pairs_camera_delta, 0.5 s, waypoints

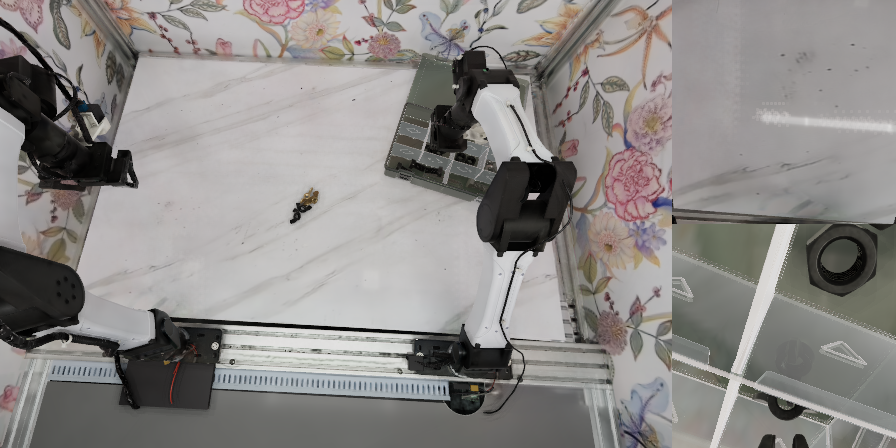R 239 -194 841, -14 19 97, 1 98 -19, 10. L -426 -75 648, 0 32 95, 100 -4 2, 95. Camera 792, 0 -31 -95

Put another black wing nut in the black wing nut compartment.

R: position x=-19 y=-5 z=-61 rotation rx=-0.2 ry=-0.6 rz=-3.9 grip=-1 | L: position x=+0 y=+0 z=+0
